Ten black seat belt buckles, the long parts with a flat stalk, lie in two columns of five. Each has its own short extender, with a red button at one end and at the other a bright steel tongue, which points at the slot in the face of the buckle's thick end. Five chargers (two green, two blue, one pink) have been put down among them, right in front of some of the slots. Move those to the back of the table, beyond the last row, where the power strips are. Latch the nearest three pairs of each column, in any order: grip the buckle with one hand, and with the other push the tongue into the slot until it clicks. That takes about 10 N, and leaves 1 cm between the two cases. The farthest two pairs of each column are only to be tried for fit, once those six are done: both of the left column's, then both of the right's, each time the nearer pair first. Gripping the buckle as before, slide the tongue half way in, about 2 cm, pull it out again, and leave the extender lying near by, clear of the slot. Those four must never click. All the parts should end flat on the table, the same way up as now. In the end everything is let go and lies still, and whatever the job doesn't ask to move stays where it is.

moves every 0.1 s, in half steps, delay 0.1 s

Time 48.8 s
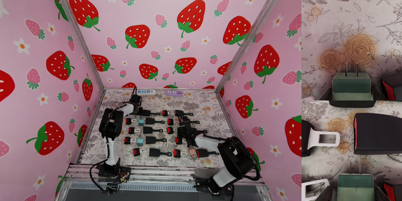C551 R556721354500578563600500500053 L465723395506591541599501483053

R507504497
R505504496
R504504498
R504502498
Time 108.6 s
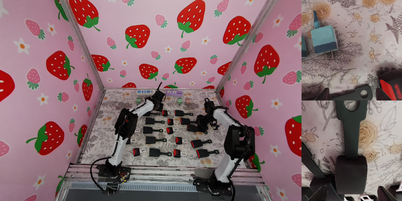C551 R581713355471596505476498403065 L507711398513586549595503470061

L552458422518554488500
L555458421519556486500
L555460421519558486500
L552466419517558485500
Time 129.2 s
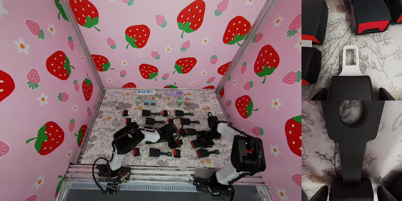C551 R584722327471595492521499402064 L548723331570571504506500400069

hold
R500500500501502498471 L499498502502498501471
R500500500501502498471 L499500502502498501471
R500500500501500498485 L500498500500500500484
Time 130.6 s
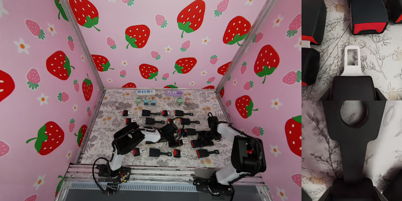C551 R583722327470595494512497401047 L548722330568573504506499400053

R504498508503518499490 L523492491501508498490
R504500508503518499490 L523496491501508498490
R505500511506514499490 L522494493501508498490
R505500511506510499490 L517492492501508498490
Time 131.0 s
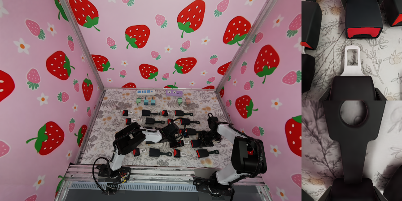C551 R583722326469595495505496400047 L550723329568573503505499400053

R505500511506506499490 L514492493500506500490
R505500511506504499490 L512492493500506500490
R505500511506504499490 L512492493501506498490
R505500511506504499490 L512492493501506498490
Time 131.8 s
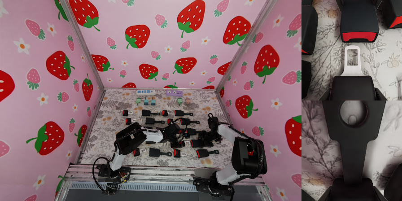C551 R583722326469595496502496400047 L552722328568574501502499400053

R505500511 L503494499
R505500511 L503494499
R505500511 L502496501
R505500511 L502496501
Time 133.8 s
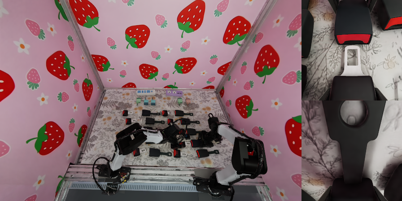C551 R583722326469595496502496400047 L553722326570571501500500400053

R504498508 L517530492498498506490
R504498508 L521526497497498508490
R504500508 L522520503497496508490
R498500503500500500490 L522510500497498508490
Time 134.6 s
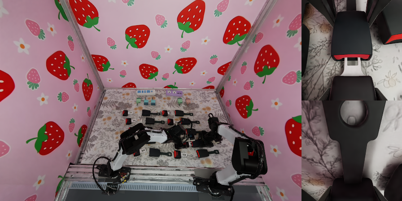C551 R583722326469595496501497400047 L559722326568573500500500400053

R472510484492498512490 L543488493504502486490
R468512479491496513490 L554480488506506477490
R463514476489496517490 L563472484507508471490
R458514472485496519490 L568464481508510467490
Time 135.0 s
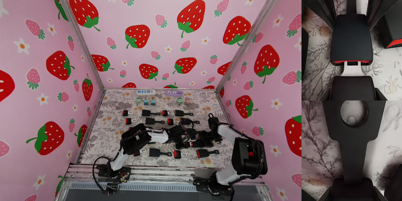C551 R583722326469595497501497400047 L561723326568573500500500400053

R453516466484496521490 L573458477507512464490
R453516466484496521490 L566458477508512467490
R455516467484496521490 L566458477508512467490
R468514476488496514490 L548466486505510474490
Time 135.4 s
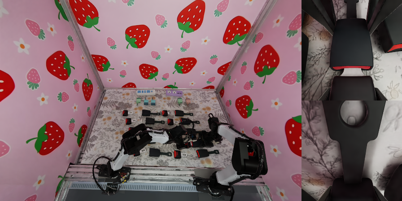C551 R583722326469595497501497400047 L562723326570572501500501400053

R479512481491498511490 L532474492503508478490
R487510487491498506490 L521480494502506482490
R489510488492498504490 L519482496502506482490
R496508492494498501490 L511486498502504487490
R501508496496500499490 L503490499501502488490
R504506498497500498490 L497492501501502491490
R506506502 L492494502500502493490
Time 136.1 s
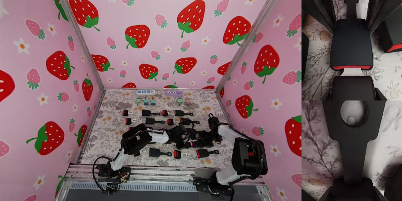C551 R583722326469595497501497400047 L562723326570571501500500400053

R508504503499500494490 L488498504499500497490
R511504505500500493490 L482500505
R514502507501500491490 L477504502499498502490
R516502508501500491490 L477504502
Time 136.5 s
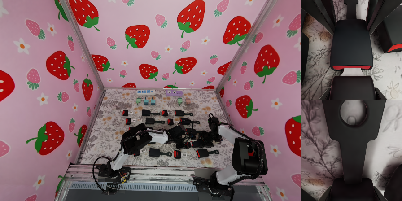C551 R583722326469595497501497400047 L562722326571570500500500400053

R516502508501500491490 L477506502
R516502508501500491490 L480504501
R516502508501500491490 L480504501
R516502508501500491490 L480504501
R516502508501500491490 L480504501
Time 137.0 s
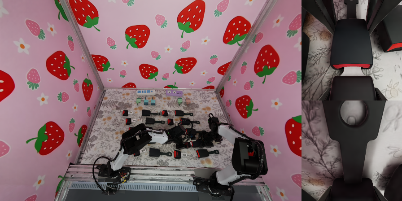C551 R583722326469595497501497400047 L561722326572570501500500400053

R514502507501500491490 L483506501
R514502507501500491490 L483506501498500506490
R516502508501500491490 L483504501498500506490
R516502508501500491490 L483506501497500508490
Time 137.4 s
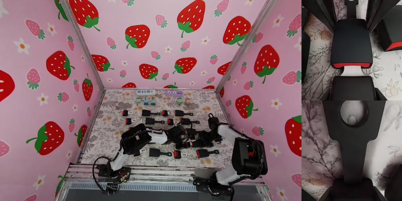C551 R583722326469595497501497400047 L561722326572569501500501400053

R517502507501500491490 L484506499497500508490
R506498502501500496518 L492500497498500503526
R498494496498500499518 L503494495500500500526
R506452492497500501513 L492454494500500500518
R503408481494498508500 L482416495
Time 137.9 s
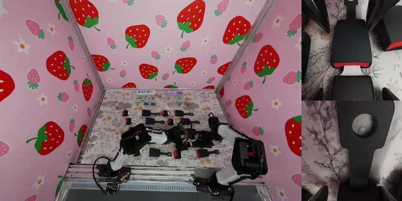C551 R585723328472596499501500400064 L561722326572569501500501400077

R505398460494496508500 L462406482500502500500
R504410436494490508500 L446418469499506502500
R498440410489486509500 L436454462497508508500
R493468402483484511500 L424502452496510514493
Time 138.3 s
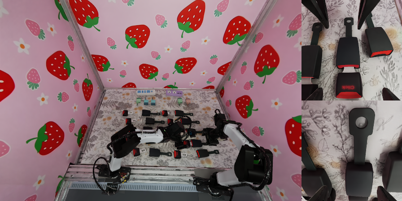C551 R589710328474596505499505400064 L557705324576565501499503400077

R489488404483484511500 L423528449494510516493
R486498409485484512500 L428534450496510514495
R486498423488486511500 L445522456499508509500
R484500441492486512500 L463518466499508504500
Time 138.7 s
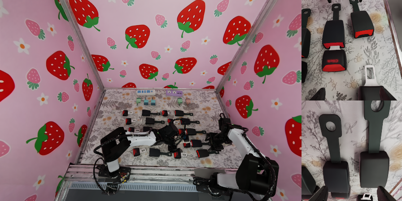C551 R591709317474597501503501400064 L544706316572570496495500400070

R482504455492486512500 L473520475501508503500
R479508462492488512500 L483524479501508503500
R481506468493488510500 L489522483501508503500
R480504472495490511500 L493516486502506501500
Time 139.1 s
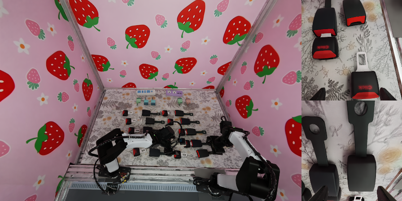C551 R592711314474597498506500400064 L540709313570571494493499400070

R482502476496492509500 L496512488501506498500
R481502478498492511500 L493512488501506498500
R481502478498492511500 L493512488501506498500
R481500478498492511500 L497508491501506498500
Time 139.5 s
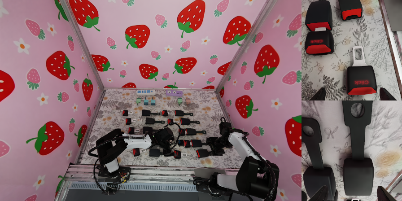C551 R592713312474597498508500400064 L538712312570571493491499400070

R482496481498494511500 L500504493
R481494482498494511500 L503500495
R481492482495494511500 L503500495
R479492481495494511500 L502502497
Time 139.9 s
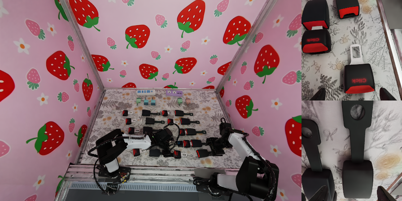C551 R592713312475597498509500400064 L537712311570571492489499401070

R479492481495494511500 L502502497
R480492479495496511500
R482494483496498509500
R487496487496498507500
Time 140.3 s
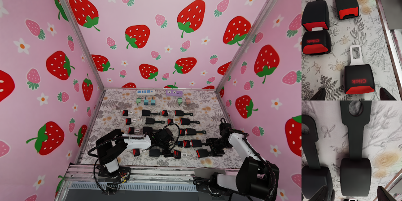C551 R591713311473596497511500401064 L537712311570571492489500401070

R493498493 L499504497
R497500498
hold
hold
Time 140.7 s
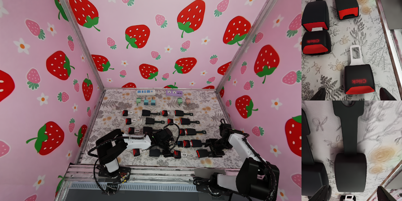C551 R590712309470595495511498401064 L537712311570571492489500401070

hold
R503508502 L510502492500496500500
R504516505 L520502484500492500500
R505526503 L526510483502488501500
R506534506501498498500 L528520490501482503500
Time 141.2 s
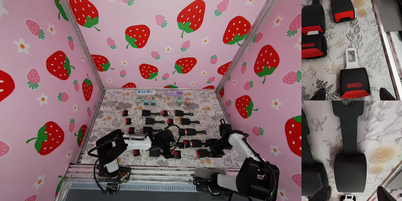C551 R590713309470595495511498401064 L539711308571570491487500401070

R506536506 L518536505499480504500
R505532511 L510546514499480504500
R507526512 L502542518499482504500
R507522512 L502536516501486503500
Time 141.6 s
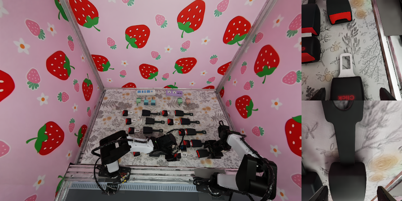C551 R589717309470595494512497401064 L542715306571570494491500400070

R505520511 L506528513500490500500
R504520508 L504528512500492500500
R506518506 L501528510501492503500
R506518506 L501528510499492504500
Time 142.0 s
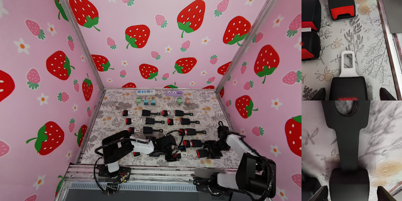C551 R589720309470595494512498401064 L542719307571570496493501400070

R506518506 L501528510499492504500
R506516506 L501528510499492504500
R506512506 L499524509499492504500
R506510506 L499520509499492504500
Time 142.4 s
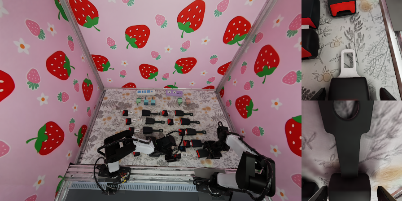C551 R589721309470595495512498401064 L542720307571570496494501400070

R504508505 L499516509501494503500
R505508503 L497516508499494504500
R503506502 L497518508499494504500
R503504502 L497518508499494504500
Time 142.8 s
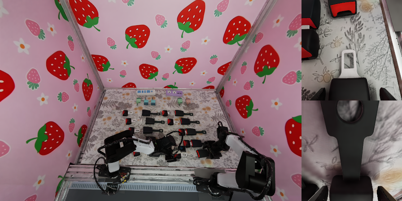C551 R590722310470595495512499401064 L542720307572570496494501400070

L497516508499494504500
L498508506
L499502504
hold
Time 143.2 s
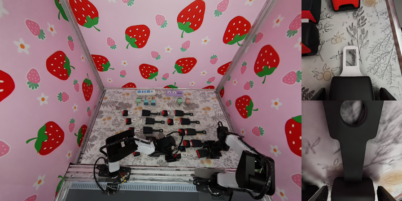C551 R590722310470595496512499401064 L542723308570571497496500400070

hold
hold
hold
R501500498499498502472 L500500500500500500470
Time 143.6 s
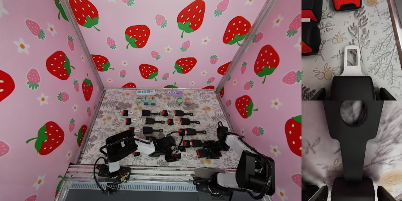C551 R590722310470595496512499401064 L542723308570571498497500400070

R501500498499498502472 L500500500500500500470
R500500500500500500484 L500500500500500500484
R500500500500500500489 L500498500500500500488
R500500500500500500489 L500500500500500500488
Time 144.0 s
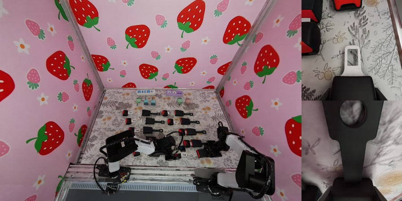C551 R590722310470595496512499401047 L542723308570571498497501400053

R500500500500500500489 L500500500500500500488
L518488498500494500490
L538476497499488502490
L557478494501484503490
L564480497500484500490
L558488503500484500490
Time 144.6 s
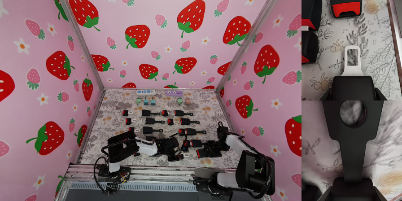C551 R590722310470595496512499401047 L547721306569572501500501400053

L544496506501486503490
L532494507502490501490
L528490504500490500490
L528488504501492498490
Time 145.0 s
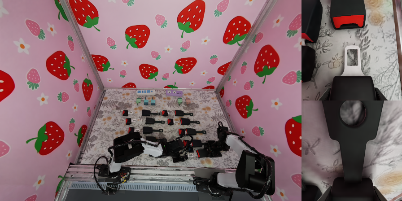C551 R590722310470595496512499401047 L553722306568573504506501400053

L531488504501492498490
L532488502501492498490
L528492502501492498490
L528492502501492498490
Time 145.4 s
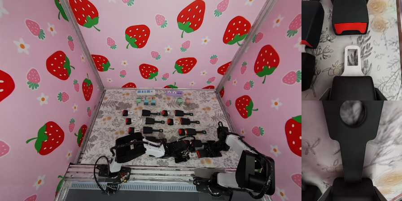C551 R590722310470595496512499401047 L556722306568573507510501400053

L522492503501494498490
L518492502
L511492502
L511492502
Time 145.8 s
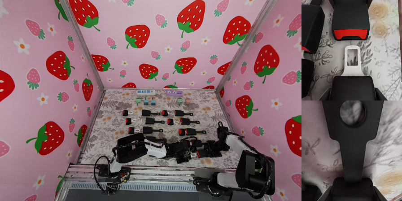C551 R590722310470595496512499401047 L558723306568573508512501401053

L509492501
L510492499
L509492501
L507492500
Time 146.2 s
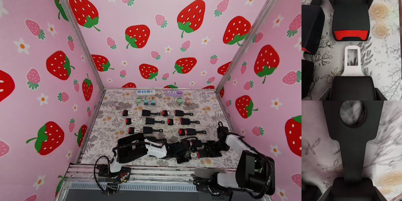C551 R590722310470595496512499401047 L558722306567573509512500401053

L504494501
L503496502
L502496501
L502496501
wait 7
L500512500
L501528498
L514528500
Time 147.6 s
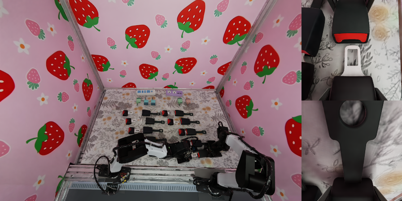C551 R590722310470595496512499401047 L559722306568573509512501401053

L523526501
L526520501
L523518501498500506490
R493500493496500502490 L517510504499500509490
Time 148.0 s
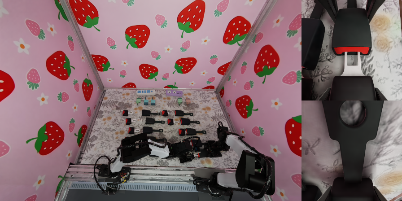C551 R590722310470595496512499401047 L564723307570571509512501401053

R486502488494500506490 L516500508499500509490
R481502482492500509490 L522500507
R477502477491500511490 L526498508
R473504472487500513490 L534490506501500491490
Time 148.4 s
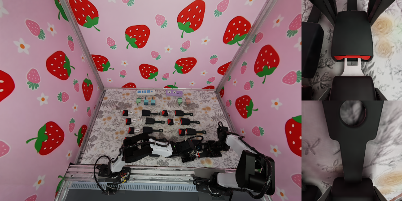C551 R590722310470595496512499401047 L566722307566574509512501401053

R467504466486500514490 L543482504503502481490
R463506461483500518490 L551472503506502473490
R457506457481500521490 L558462503508502467490
R451506451479500524490 L564452504508502462490
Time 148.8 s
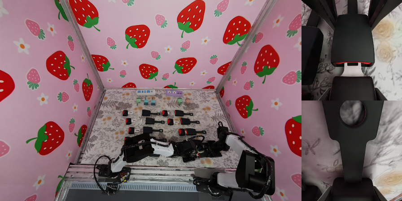C551 R590722310470595496512499401047 L569723308568573509512501401053

R447508446476498525490 L570444503508502460490
R447508446476500525490 L565444503508502460490
R447508446476500525490 L565444503507502461490
R461506457482500519490 L547456505507502468490
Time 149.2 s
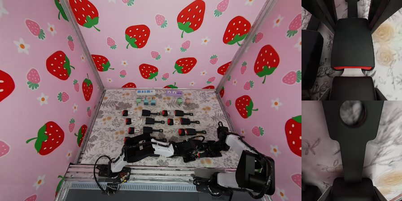C551 R590722310470595496512499401047 L569723308568573509512501401053

R473506468486500514490 L532466507505502474490
R481506475489500509490 L522474507504500479490
R482506476489500509490 L519474508504500479490
R489504481491500506490 L510480507502500482490
R493504486493500503490 L504484505502500487490
R498504489494500501490 L499488504502500489490
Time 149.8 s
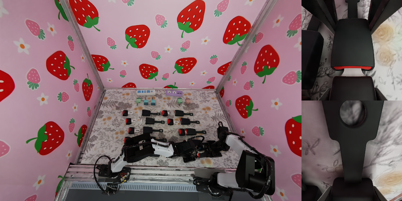C551 R590722310470595496512499401047 L569723308569572509512501401053

R500504493497500498490 L494492501500500493490
R502504497 L489496502501500496490
R507502500499500494490 L486498500499500497490
R511502502502500494490 L479502498499500502490
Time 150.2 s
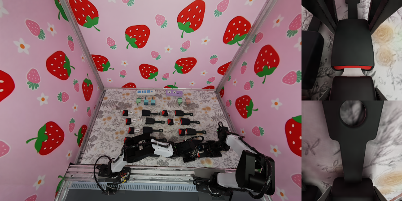C551 R590722310470595496512499401047 L569722308570571510512501401053

R511502505502500494490 L478504500
R511502505502500494490 L478504500
R511502505502500494490 L478504500
R509502504502500494490 L477504499
R509502504502500494490 L477504499
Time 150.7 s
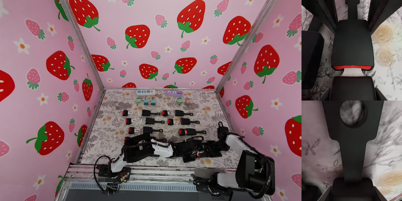C551 R590722310470595496512499401047 L569722308570570510512501401053

R511502505500500493490 L479504498
R513502506501500491490 L486504500
R513502506501500491490 L487504501
R513502506501500491490 L487504501
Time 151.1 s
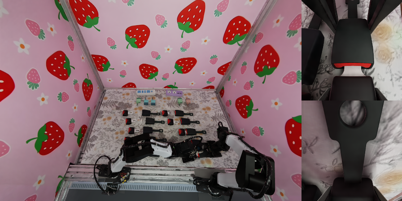C551 R590722310469595495512499401047 L568722308571570510512501401053

R513502506503500492490 L487504501
R513502506503500492490 L487504501
R506498502501500496522 L495500497501500503526
R499494497498500499522 L503494492500500500526
R490450501499500502516 L494452498500500500518
R475406505501502510500 L488410504
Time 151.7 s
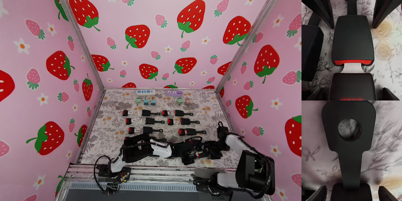C551 R592723310474597494513498401068 L567723307570571509512501401077

R456398504502492508500 L468394505
R435416493499478504500 L452400507501498496500
R424446473492474504500 L445436504
R426468470491472503500 L426488499499500509500
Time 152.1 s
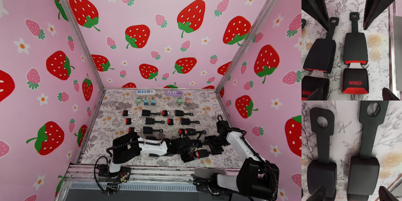C551 R589711314479598497521502402068 L562705308573568511514501401077

R433476477496474499500 L417514498498500511500
R439480483498474499500 L422520498499500509500
R443480488501474498500 L425508501
R447480489504474498500 L430496501
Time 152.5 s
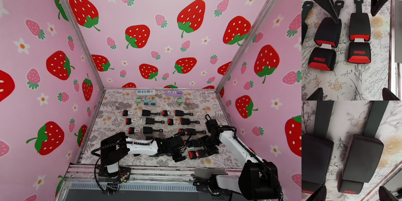C551 R580709312487599492538497408068 L548706308569572512516501401077

R449482490503474499500 L431494502501502498500
R450484488504474498500 L431494502
R452484492506472499500 L431496499
R452484492506472499500 L429502498500502500500
